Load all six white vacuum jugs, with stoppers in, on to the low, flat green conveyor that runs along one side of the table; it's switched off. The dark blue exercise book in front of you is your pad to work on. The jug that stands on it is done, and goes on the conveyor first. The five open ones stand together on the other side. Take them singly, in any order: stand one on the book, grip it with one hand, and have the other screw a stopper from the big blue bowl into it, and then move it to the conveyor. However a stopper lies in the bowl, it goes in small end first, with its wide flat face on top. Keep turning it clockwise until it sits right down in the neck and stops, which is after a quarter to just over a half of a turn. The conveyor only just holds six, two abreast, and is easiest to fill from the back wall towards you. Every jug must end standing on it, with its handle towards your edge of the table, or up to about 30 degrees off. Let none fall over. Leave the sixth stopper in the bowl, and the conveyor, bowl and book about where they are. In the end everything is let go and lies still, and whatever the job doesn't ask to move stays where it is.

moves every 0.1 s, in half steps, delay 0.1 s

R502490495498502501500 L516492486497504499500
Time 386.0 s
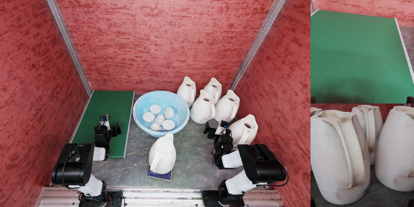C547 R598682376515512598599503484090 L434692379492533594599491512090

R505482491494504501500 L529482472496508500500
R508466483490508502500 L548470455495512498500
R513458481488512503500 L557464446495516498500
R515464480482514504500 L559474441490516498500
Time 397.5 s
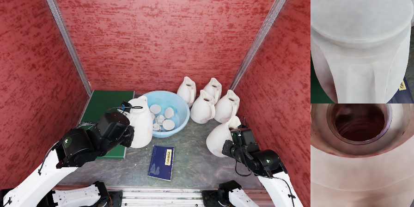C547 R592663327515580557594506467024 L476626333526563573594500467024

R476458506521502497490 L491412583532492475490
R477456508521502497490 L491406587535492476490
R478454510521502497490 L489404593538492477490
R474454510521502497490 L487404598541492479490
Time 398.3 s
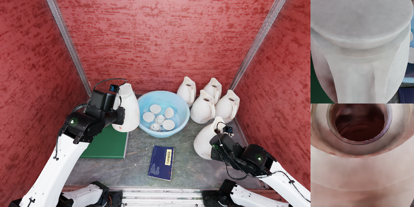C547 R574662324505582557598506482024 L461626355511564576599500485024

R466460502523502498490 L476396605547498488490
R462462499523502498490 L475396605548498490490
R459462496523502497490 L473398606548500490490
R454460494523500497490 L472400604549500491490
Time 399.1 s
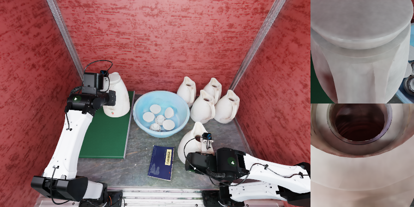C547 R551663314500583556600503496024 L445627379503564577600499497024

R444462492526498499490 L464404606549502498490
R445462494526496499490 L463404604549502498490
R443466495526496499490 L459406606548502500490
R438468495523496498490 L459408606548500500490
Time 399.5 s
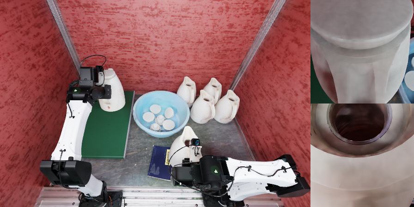C547 R539663308498583556600504499024 L437630390500564577600499501024

R437470495523494498490 L459408604549502502490
R434472494522494499490 L457410605547500503490
R434476494520494500490 L454412604548500505490
R433476492520494500490 L453412602548500505490
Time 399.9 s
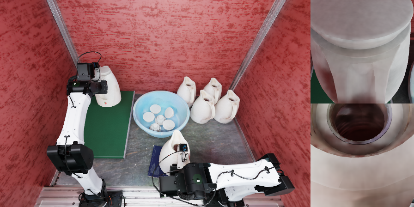C547 R525664303496583556600504502024 L429633401497564577600499505024

R435480492518492501490 L453422597544500505490
R437482491517492499490 L455430595542500505490
R440482494517492499490 L457436591540500506490
R456480500516494497490 L459448586536502506490
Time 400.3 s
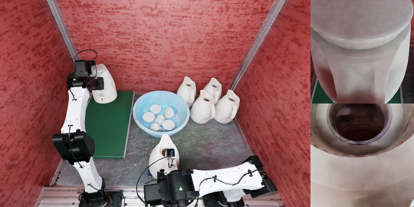C547 R513667298493583556600505505024 L420638411494565576600499509024

R471480504516496497490 L459454586533502505490
R485478506516496497490 L459458584531500506490
R497474508516496497490 L457466580528500505490
R505472511516496497490 L457472576526500504490
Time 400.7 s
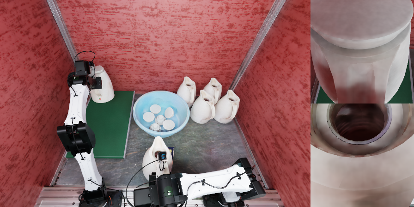C547 R507668297493583556600505506024 L413646419492567574599499511024

R508470514516498497490 L458476573526500504490
R509470516516498497490 L471460559528502505490
R509470516516498497490 L476456554528502505490
R509472516515498495490 L480448553530502504490
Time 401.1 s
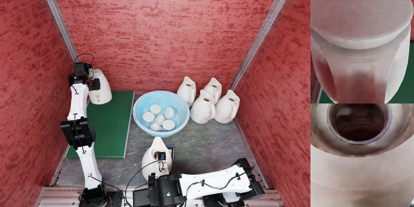C547 R507668296492583555600506506024 L408655424491571569599499514024

R509474516515498495490 L478444558533502505490
R509480516515498495490 L477448556533502505490
R507486516515498495490 L479448551530502504490
R504490514512498497490 L483444549530502504490
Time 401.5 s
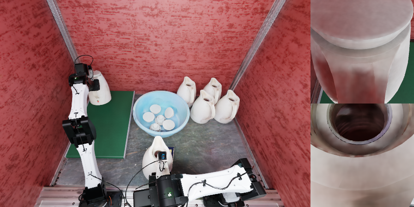C547 R508665297493581558600504507024 L405659427490572568599499516024

R500494511508500499490 L490432546533504505490
R499496507 L491430543533504505490
R497498503 L491432543533504505490
L488436547533504505490
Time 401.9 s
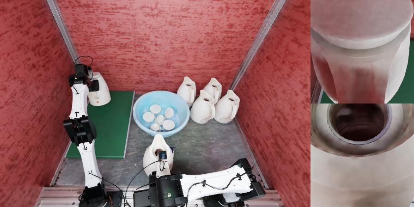C547 R509665298494579561600502507024 L404661428490573568599499516024

L486440548533502505490
L487440545531502506490
L490434542533504505490
L492426541534504507490
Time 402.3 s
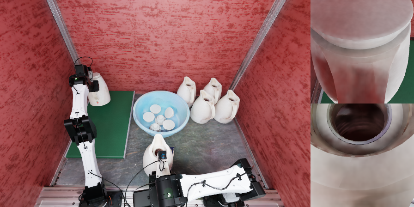C547 R508664298494579561600503507024 L403663429490574567599499517024

L494422540536504506490
L494422540536504506490
L494422540536504506490
L494424540534504507490
L495426537532502508490
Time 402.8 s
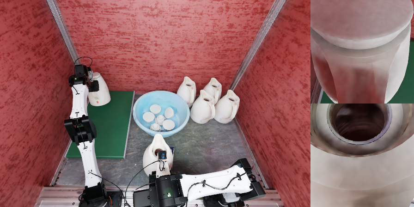C547 R508664298493579561600503507024 L402662430491572568599498516024

L495432533529502507490
L495446528525502507490
L496458521519500504490
L496466515515500504490
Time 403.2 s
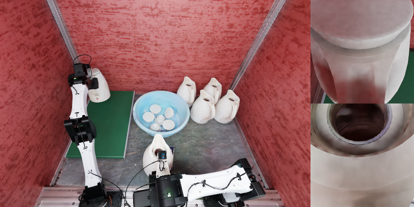C547 R508664298493579561600503507024 L402657433490566574599498515024

L497474508510500502490
L499482503505500502490
L499486498
L501488497
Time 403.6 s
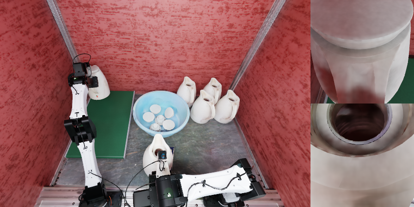C547 R508664298493579561600503507024 L402656434490564576599499515024

L501488497
L501490497
L501492497
L501496497
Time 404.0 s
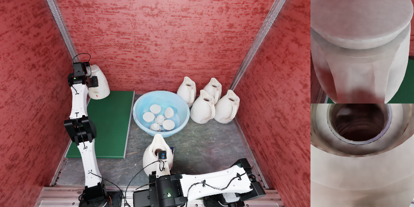C547 R508664298493579561600503507024 L402654435489563577599499515024

hold
L500504496
L500506496
L501506497
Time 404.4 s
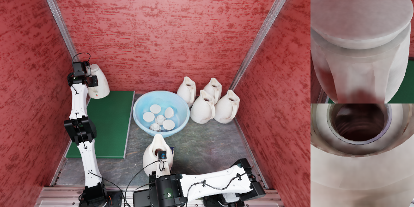C547 R508664298493579561600503507024 L402654434489562577599499515024

L499504498
L499504498
hold
hold
